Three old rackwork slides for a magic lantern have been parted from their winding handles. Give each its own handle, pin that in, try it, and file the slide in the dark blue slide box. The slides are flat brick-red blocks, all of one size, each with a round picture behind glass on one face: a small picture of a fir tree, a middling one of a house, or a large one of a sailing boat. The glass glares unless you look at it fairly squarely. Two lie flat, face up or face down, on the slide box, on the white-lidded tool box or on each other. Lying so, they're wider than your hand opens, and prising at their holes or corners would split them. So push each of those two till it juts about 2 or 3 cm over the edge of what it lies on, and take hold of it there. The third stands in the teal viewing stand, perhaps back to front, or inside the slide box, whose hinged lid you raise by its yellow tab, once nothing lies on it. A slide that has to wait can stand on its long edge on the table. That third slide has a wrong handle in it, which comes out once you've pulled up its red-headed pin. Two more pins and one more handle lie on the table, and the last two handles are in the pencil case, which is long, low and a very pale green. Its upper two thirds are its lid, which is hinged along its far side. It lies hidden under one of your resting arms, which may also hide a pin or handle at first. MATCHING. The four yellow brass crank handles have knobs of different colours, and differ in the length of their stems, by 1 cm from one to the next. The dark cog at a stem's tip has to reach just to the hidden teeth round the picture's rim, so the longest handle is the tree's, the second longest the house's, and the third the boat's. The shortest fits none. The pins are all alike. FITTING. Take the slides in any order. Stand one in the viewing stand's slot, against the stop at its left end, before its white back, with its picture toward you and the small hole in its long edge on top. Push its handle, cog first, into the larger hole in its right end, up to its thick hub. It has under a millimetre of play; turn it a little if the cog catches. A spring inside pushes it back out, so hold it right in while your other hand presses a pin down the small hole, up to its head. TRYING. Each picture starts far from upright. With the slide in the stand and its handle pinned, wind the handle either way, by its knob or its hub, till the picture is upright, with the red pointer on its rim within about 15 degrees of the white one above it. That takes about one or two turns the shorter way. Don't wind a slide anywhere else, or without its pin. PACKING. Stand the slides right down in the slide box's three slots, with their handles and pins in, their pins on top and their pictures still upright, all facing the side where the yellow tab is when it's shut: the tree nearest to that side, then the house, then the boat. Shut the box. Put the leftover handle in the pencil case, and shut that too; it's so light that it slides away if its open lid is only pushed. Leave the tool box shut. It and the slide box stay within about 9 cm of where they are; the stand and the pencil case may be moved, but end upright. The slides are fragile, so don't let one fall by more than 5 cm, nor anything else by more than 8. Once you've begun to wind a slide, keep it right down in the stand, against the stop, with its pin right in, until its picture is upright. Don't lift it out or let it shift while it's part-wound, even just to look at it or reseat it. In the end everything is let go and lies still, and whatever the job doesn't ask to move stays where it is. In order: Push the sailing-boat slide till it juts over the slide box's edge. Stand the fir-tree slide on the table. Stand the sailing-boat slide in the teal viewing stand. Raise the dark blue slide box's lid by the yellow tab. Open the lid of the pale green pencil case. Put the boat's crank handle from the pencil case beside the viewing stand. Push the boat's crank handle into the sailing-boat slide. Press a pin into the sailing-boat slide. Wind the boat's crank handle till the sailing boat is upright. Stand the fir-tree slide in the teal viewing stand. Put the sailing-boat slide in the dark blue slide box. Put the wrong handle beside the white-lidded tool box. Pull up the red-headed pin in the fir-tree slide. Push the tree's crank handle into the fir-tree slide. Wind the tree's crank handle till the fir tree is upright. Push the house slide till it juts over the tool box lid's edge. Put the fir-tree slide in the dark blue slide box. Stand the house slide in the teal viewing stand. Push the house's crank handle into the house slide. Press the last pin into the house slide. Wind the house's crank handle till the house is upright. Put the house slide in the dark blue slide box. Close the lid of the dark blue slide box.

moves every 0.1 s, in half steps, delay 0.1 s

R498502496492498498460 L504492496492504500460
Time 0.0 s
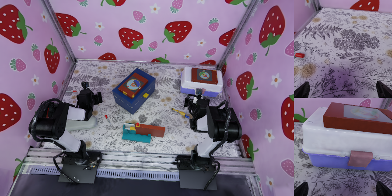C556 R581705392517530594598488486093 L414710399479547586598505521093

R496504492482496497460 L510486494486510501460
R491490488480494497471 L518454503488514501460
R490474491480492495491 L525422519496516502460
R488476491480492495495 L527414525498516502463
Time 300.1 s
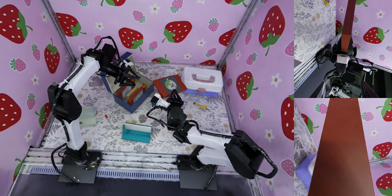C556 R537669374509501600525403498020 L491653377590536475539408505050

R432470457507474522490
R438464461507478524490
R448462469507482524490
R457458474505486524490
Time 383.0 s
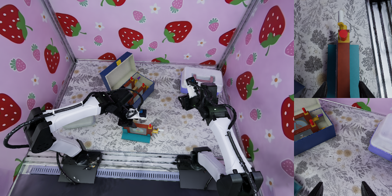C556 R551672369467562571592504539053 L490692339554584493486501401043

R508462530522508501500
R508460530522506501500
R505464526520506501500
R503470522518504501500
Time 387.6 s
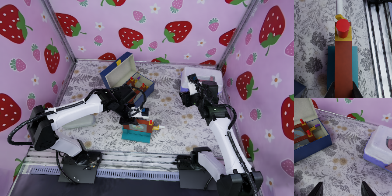C556 R552667373469555578593500537053 L492687339551585492485500401020

L499366514502484496490
L492380536500470500490
L485400555498458502490
L477426569498450502490
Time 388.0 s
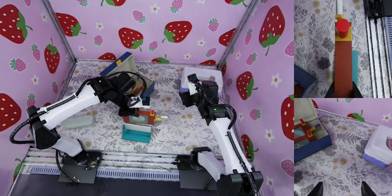C556 R552667373469555578593501537053 L493669342553585497493501400020

L474440581498446502490
L479454563502460500490
L483454567504462496490
L484452573506460494490
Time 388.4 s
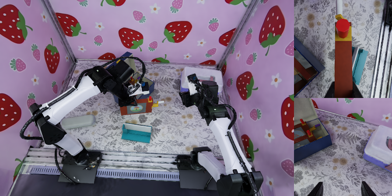C556 R552667373469555578593501537053 L490664353548587507516499401020

L487452569506464492490
L488452579508462492490
L486454583508462492490
L488456577510466492490
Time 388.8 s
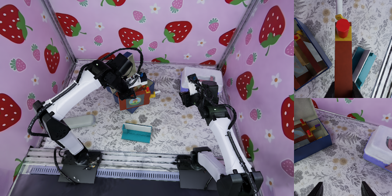C556 R552667373469555578593501537053 L488662363545588514534498406020

L486458583512464491490
L484460587512462491490
L488458585511464489490
L485462593513462489490
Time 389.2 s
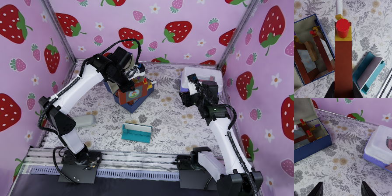C556 R552667373469555578593501537053 L486662375541589522550498413020

L483466595513462489490
L485466597515462489490
L487474599517464489490
L491480593519466489490
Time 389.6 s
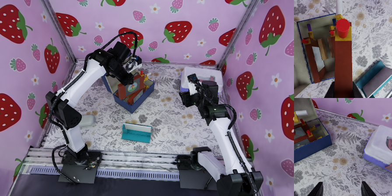C556 R552667373469555578593501537053 L483664387535589528564498424020

L492480585519470489490
L496474578519474487490
L497476564521480487490
L499474552521486489490
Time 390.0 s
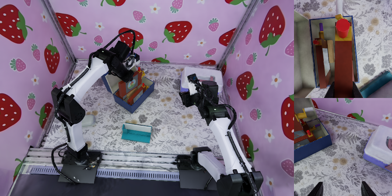C556 R552667373469555578593501537053 L481669396531590532574498433020

L502474542521490489490
L502476534520492491490
L500476532518492491490
L498472532520492491490
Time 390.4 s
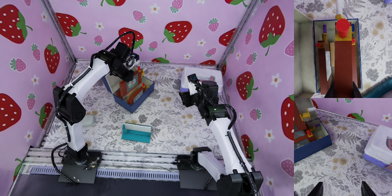C556 R552667373469555578593500537053 L481673399530589534576499435020

L498470534519492489490
L498472532520492491490
L498462530520492491490
L499456528520494491490
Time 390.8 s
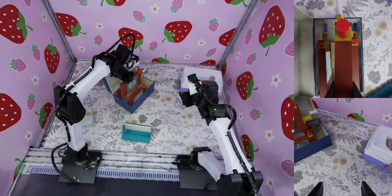C556 R552667373469555578593500537053 L480676400529589534578499437020

L499452526519494489490
L499452524520496491490
L499454522518496491490
L499452522518496491490
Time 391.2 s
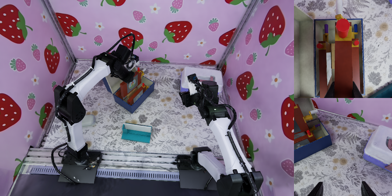C556 R552667373469555578593500537053 L481676401530589535578499438020

L499454520518496491490
L499458514516498493490
L500462508512498493490
L500474502508500496490
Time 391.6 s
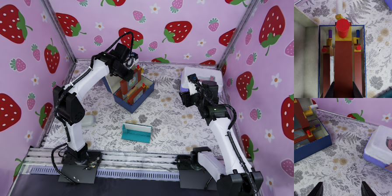C556 R552667373469555578593500537053 L480673403531586541579500439020

L500488502
hold
hold
hold
